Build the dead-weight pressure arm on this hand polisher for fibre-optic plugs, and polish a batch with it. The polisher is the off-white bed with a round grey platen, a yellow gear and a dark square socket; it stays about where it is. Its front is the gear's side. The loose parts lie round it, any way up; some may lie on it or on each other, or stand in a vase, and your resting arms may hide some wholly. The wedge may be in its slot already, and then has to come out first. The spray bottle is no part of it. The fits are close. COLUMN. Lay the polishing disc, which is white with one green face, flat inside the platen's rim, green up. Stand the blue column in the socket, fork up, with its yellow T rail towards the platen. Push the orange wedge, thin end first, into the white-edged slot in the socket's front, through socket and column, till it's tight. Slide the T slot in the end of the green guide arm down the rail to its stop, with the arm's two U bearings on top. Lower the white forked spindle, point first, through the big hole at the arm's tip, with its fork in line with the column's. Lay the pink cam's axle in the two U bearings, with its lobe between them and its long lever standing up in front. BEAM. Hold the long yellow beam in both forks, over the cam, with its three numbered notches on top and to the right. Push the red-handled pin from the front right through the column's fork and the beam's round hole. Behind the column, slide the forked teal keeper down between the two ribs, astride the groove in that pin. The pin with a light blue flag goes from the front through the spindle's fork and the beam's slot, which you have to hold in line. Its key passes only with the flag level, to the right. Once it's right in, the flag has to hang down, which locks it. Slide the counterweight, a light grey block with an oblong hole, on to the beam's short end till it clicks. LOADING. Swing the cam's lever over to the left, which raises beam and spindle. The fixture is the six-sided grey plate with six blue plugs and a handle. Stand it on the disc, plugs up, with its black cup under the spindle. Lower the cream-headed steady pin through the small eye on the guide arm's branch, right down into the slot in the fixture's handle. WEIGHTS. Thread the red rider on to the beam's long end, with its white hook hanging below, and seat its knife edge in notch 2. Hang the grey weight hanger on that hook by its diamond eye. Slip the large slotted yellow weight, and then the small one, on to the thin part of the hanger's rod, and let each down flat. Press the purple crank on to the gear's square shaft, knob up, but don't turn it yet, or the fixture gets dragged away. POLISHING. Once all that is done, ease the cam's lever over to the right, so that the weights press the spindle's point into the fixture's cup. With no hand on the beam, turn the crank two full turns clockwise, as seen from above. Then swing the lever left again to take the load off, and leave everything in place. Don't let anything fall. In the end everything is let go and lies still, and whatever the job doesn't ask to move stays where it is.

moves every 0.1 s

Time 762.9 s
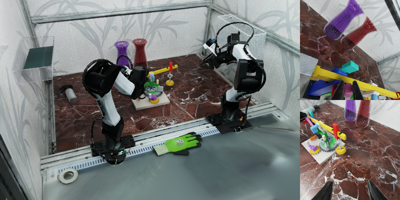C537 R567658552424550541547500588052 L479673541489522597567429524014

L496504499
L496503499
L496503499
L497503499
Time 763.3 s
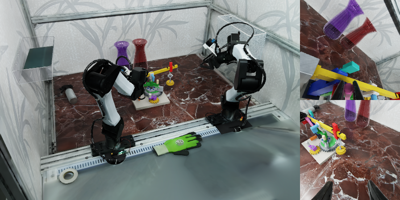C537 R567658552424550541547500588052 L479673541490521597565427523014

L497503499
L497502499
L497502499
L497502499
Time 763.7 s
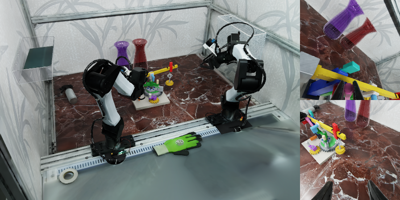C537 R567658552424550541547500588052 L479673541490521597565427523014

L498502499
L498502499
L498502499
L498502499
